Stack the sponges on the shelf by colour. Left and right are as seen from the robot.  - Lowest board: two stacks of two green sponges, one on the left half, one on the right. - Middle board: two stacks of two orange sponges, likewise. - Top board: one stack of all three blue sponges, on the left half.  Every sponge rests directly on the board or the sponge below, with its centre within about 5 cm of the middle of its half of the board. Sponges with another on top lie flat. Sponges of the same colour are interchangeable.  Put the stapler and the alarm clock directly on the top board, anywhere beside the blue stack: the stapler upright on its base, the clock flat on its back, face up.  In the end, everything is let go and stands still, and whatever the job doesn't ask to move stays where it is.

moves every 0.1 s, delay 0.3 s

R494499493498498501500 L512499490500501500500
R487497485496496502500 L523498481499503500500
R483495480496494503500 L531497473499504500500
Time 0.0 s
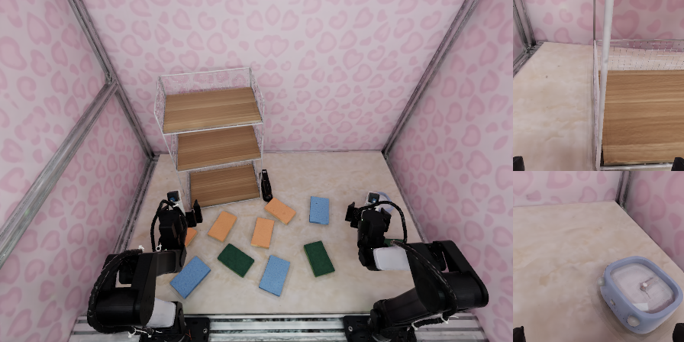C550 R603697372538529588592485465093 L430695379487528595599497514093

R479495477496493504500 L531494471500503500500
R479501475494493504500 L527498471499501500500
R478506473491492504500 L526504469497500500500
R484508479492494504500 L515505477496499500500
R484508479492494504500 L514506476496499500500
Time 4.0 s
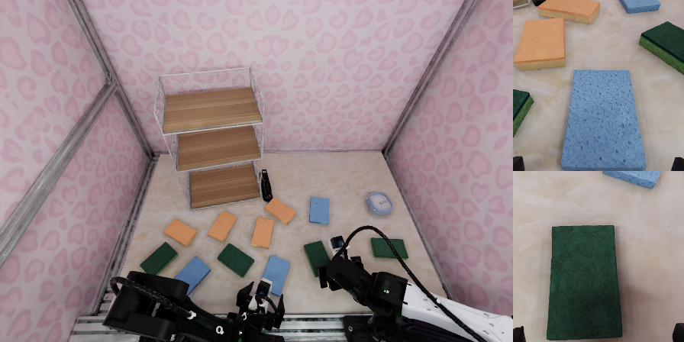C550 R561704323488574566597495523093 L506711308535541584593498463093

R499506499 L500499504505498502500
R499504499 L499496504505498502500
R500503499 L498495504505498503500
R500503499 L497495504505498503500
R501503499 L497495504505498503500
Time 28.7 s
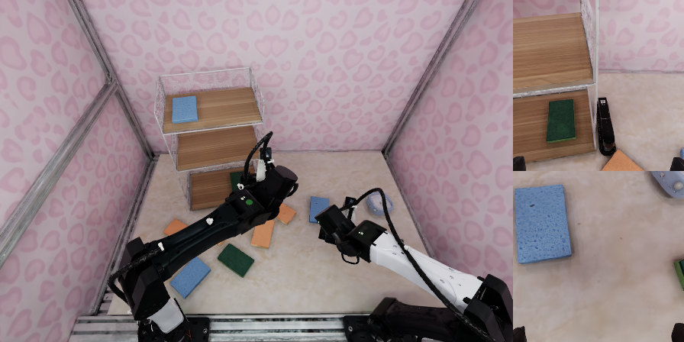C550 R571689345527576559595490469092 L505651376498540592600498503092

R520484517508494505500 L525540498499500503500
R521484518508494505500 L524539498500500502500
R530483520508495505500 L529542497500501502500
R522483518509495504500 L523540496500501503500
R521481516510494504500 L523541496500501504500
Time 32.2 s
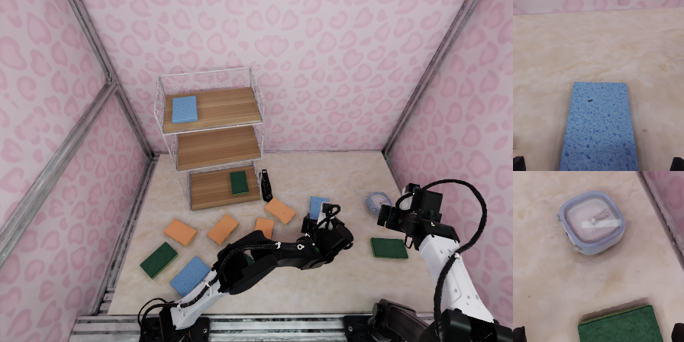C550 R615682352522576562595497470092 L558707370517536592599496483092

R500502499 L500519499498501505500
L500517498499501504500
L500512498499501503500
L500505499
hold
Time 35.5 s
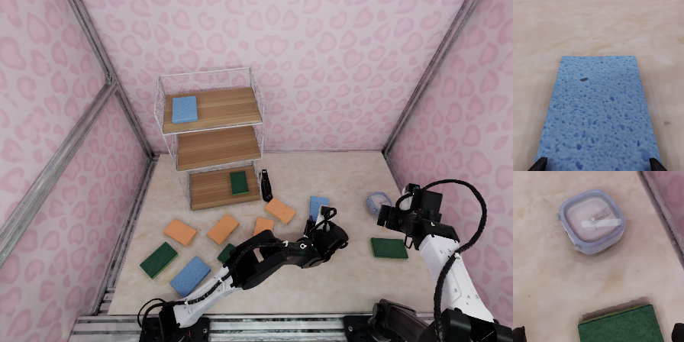C550 R615683352522576561595497470092 L559722376516538591598500482061

L502469500502500497490
L503469500502500497490
L503468500502500497490
L503470501502500496490
L503476501502500496490
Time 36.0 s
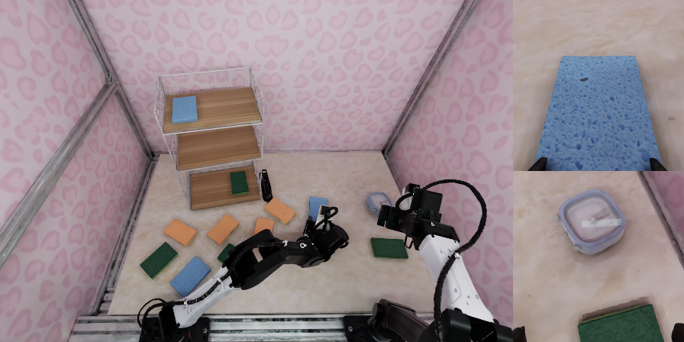C550 R615683352522576561595497470092 L558722376515540591598503482061

L502488500
hold
L500505499
L500505499
L500505499
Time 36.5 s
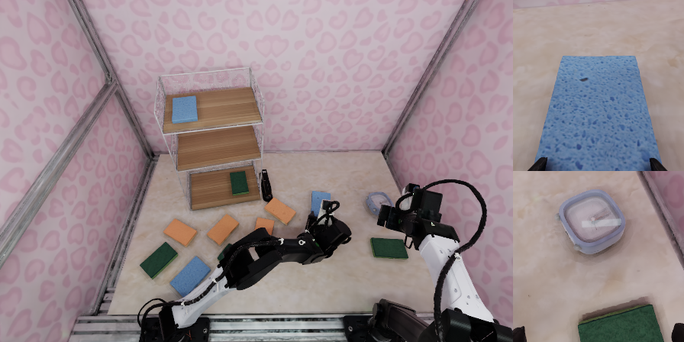C550 R615683352522576561595497470092 L559713376517537591598499482061

L500505500
L500505500
L500505500
L500505500
L500505500
L500504500
R491501498501497499500 L492491499
R482503496502494499500 L484478498500498501490
R476502495503492499500 L479468497
R475497495505492499500 L474454496501497500490
R476493497506492499500 L471445497502496498490
R475495496506492499500 L468446496503496499490
R482495498505495499500 L473463497502496500490
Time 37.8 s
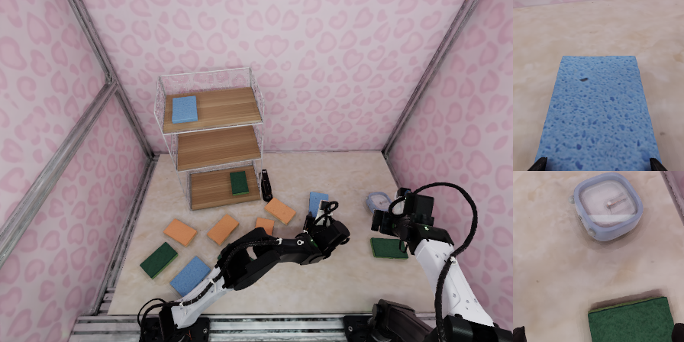C550 R610686350518577561597496476092 L557711375516539591598501482061

R482495498506495500500 L471469495502495502490
R481495498506495500500 L468471494501495503490
R476496497506493500500 L463466491501494504490
R482494500506495500500 L469468494502495502490
R483493500507495500500 L470463494503495501490
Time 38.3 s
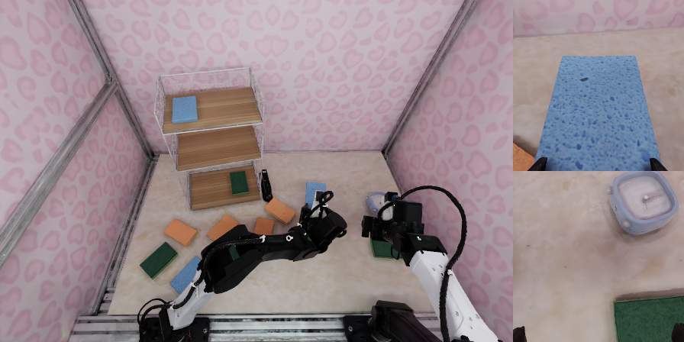C550 R600687348511576564599497487092 L550694373516535592599497484061

R482494499507495500500 L468466492503495502490
R476495498507493500500 L464465489503494503490
R482493501507496500500 L470472492502495503490
R483493501507496500500 L469469492503495503490
R482493500507496501500 L467470491503495503490
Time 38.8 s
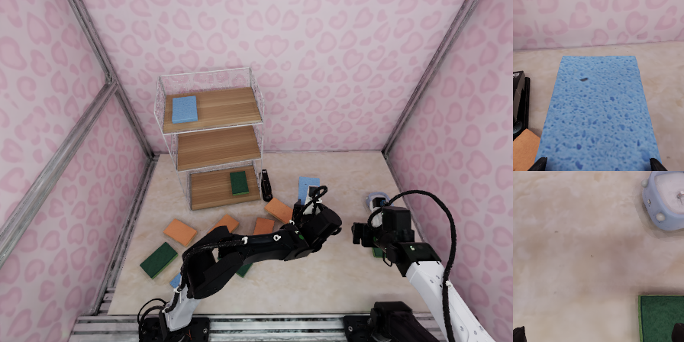C550 R591689345504574567600497497092 L542682371513533593599497487061

R477494499507494501500 L463468489503494504490
R483492501507496501500 L469473492502495504490
R483493501507496501500 L468471493503494503490
R481493501507496502500 L465473493502494505490
R475494499508494502500 L461471492503494505490
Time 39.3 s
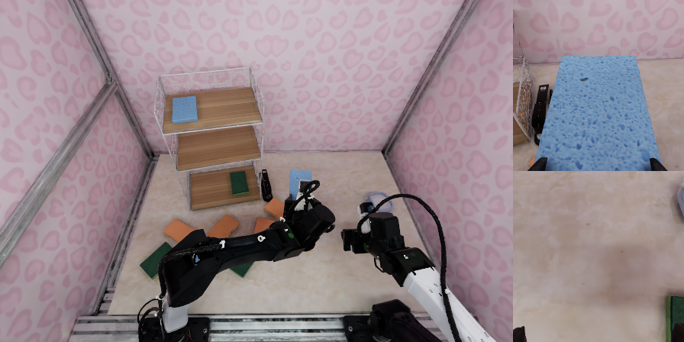C550 R582690343498573569600496508092 L533669368510529595600496491061

R481492501507496502500 L466476494502494505490
R482492501508497502500 L464475494503494504490
R481491501508497503500 L464475495502494505490
R475493499508495503500 L460472494502494506490
R482492502507497503500 L466477495502494505490
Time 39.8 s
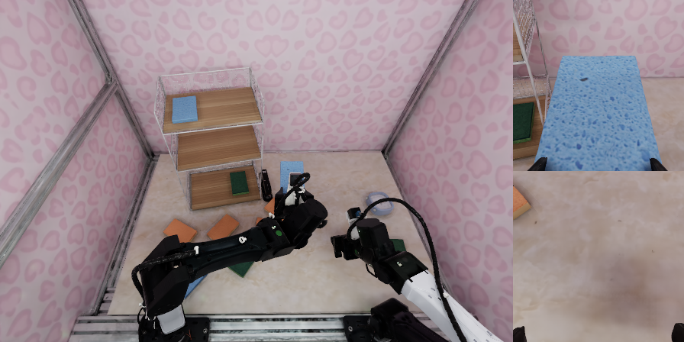C550 R573692341491571570598496517092 L524655366506524597600495496061

R482492502507497503500 L465476495502494505490
R480492502507497503500 L465476496502494505490
R473494499507494503500 L461472496502494505490
R479494501506496503500 L466476497502494504490
R481494502506497504500 L465474498502494504490
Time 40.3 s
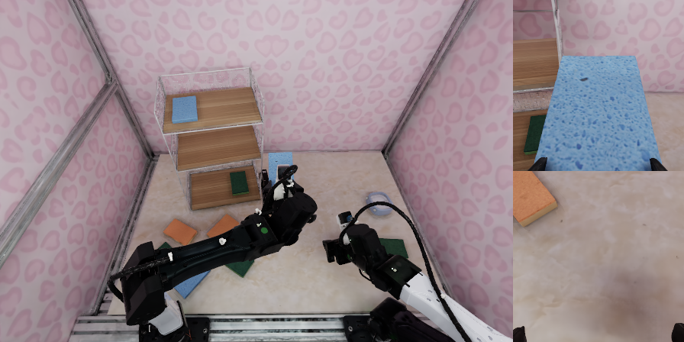C550 R566693339485569571597496525092 L515646365502521598600495499061

R479493502507497504500 L465473499502494504490
R473494499507495504500 L461468500502494504490
R478493501506497504500 L467471499502495503490
R479492502506497505500 L466469500502495503490
R478492502506497505500 L465471502501495503490
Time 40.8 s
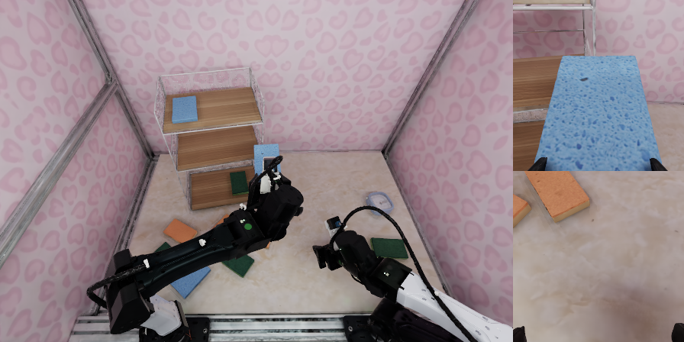C550 R557694336477567571594495535092 L504637365496518598600497505061

R472494499506495505500 L461471504500495504490
R478493500506496505500 L468477502500497503490
R478493501506497505500 L469477503499498503490
R476491501506496506500 L469478506498499503490
R470493499506494506500 L465476510498499503490
